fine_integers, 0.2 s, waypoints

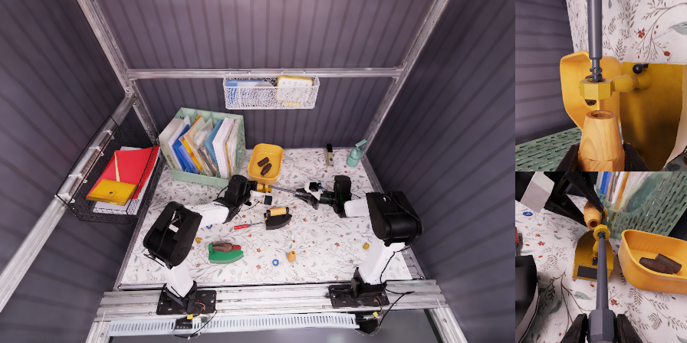R 384 -140 102, 37 90 -24, 91 -31 26, 21. L 423 54 110, 74 -46 -49, -47 17 -87, 32. Camera -118 57 883, 63 -2 -78, -4 -100 0
38388,-14039,10154,-15893,-13983,-14947,2116,42343,5362,11022,-12698,20186,-12501,3188

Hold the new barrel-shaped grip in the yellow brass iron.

38395,-14049,10125,-15913,-13976,-14940,940,42319,4629,11089,-12734,20118,-12533,2108
